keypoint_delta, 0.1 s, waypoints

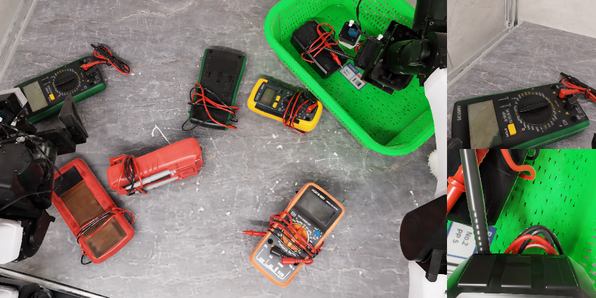R 310 694 395, -7 88 48, 43 -41 81, 67. L -325 660 275, -13 27 95, 98 -9 16, 88. Camera 750, 0 96 29, 100 0 0

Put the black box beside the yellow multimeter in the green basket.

R503519503500496508495500498 L500500500
